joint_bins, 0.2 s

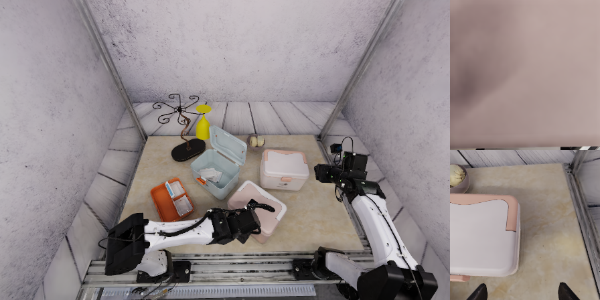R joints -10 62 57 -35 -5 -4, 329 -351 245, 76 -5 -65, -6 -100 0, 61. L joints -73 82 53 -32 -17 -28, 148 -9 120, 41 -35 -84, -66 -75 -1, 43. Camera -121 75 900, 65 -2 -76, -2 -100 1

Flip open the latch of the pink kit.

128 128 128 128 128 128 174 134 126 126 131 134 138 110
